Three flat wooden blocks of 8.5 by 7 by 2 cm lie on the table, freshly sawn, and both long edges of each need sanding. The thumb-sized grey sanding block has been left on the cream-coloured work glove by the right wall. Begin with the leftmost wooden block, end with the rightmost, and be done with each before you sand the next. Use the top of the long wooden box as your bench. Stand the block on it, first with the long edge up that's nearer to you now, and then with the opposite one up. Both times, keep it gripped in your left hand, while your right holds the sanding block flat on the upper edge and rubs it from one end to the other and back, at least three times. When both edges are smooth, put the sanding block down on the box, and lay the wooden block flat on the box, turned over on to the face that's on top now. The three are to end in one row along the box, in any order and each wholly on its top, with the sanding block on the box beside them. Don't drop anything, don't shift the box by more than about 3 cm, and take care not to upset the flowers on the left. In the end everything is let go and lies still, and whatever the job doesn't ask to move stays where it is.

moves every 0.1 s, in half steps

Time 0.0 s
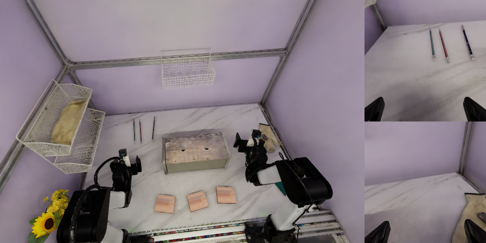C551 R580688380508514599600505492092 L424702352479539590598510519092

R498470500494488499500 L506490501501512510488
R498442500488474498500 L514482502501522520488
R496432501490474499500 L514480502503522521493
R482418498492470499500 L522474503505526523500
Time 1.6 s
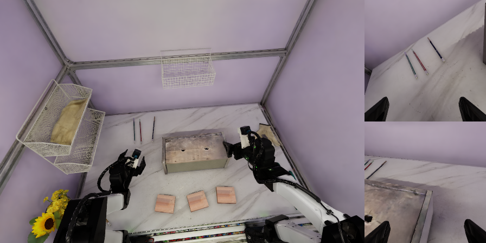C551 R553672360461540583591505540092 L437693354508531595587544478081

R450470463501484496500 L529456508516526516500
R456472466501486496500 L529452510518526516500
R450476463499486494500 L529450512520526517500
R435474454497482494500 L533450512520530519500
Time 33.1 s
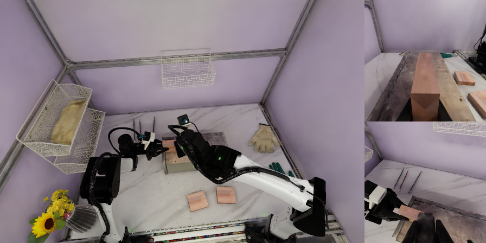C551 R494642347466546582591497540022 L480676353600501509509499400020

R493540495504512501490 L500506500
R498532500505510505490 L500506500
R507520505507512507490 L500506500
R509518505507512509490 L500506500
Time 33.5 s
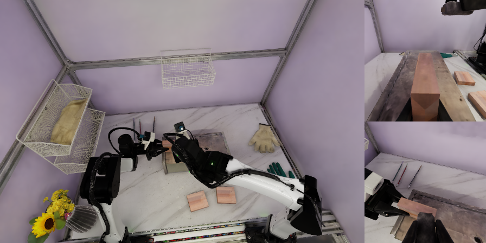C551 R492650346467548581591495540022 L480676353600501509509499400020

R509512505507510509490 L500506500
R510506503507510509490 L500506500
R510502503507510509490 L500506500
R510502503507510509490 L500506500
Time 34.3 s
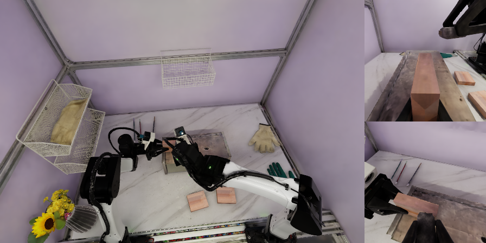C551 R492656347467548582592495540022 L480676353600501509509499400020

R512488502507510507490 L500506500
R512488502507510507490 L500506500
R512490502505510505490 L500506500
R512488502505508505490 L500506500
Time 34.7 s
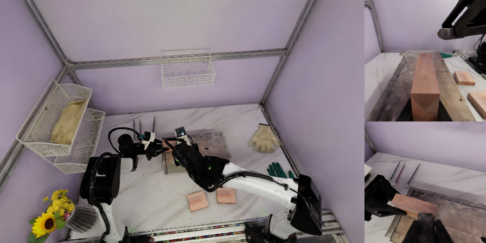C551 R493656347469546583593496537022 L480676353600501509509499400020

R508486501503504504490 L500506500
R506488499 L500506500
R504488497 L500506500
R502488496 L500506500
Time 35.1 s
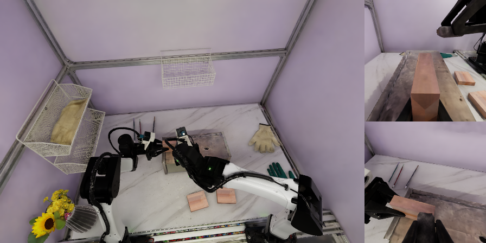C551 R493656347470545584593496536022 L480676353600501509509499400020

R502490498 L500506500
L500506500
L500506500
L500506500
L502506500
R497504510 L500506500
R497504522 L500506502
R493506535 L500506502
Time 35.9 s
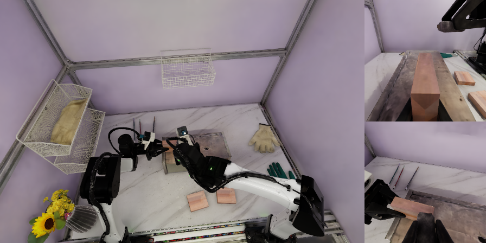C551 R494654348470544584594497535022 L480676353600501509509499400020

R490508545 L500506500
R484508546 L500506502
R479510538500496498490 L500506502
R479514526 L500506500
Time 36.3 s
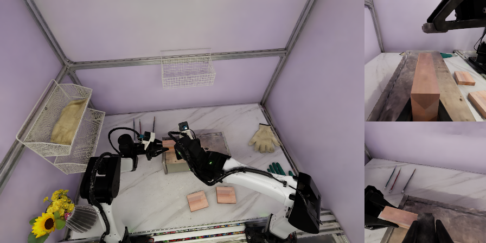C551 R495655353471544585594498534022 L480676353600501509509499400020

R480518518 L500506500
R482522516 L500506500
R484530516 L500506500
R486538514 L500506500
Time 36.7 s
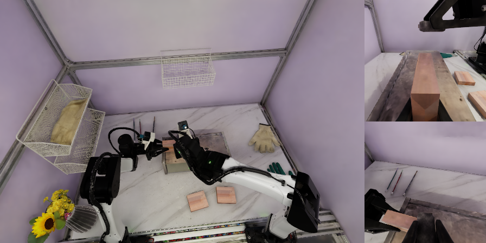C551 R494655354469542585594499534022 L480676353600501509509499400020

R488544513497498494490 L500506500
R491544511497498494490 L500506500
R491538511497498494490 L500506500
R493532509497498494490 L500506500
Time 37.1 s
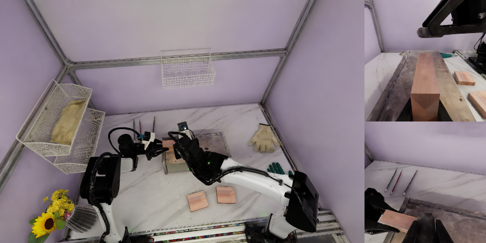C551 R493656354469542585594499534022 L480676353600501509509499400020

R491530509497498494490 L500506500
R493530509497498494490 L500506500
R493530509497498494490 L500506500
R493526507497498494490 L500506500
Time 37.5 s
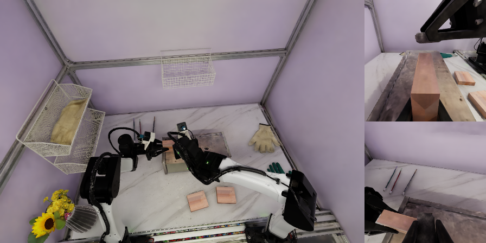C551 R493659355470544585594498534022 L480676353600501509509499400020

R496516503 L500506500
R498504502 L500506500
L500506500
L500506500
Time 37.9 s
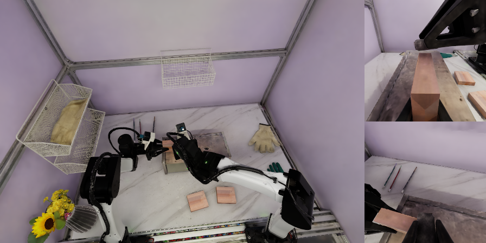C551 R492661356470545584594497535022 L480676353600501509509499400020

L500506500
L502506500
L500506500
L500506502
L500506502
L500506500
L500506500
R500510502 L500506502
R499524504 L500506502
R494526503 L500506502
R490528503 L500506500
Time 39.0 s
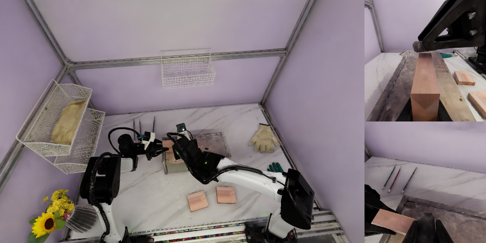C551 R492662356470544584594497535022 L480676353600501509509499400020

R472522498 L500506500
R460516497 L500506500
R444510495 L500506500
R433510491 L500506500
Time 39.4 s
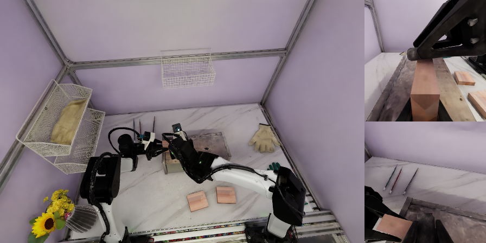C551 R486663357470543585594497535022 L480676353600501509509499400021

R431510487 L500504500
R435510486 L500504500
R449510488
R461508489 L500504500
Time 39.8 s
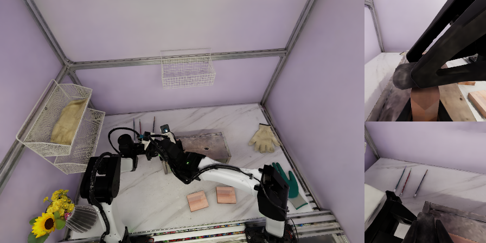C551 R475663356468543584593498537022 L480676353600501509509499400020

R481508492496506498490
R495508493498506498490 L500504502
R517510496498506498490
R531510498
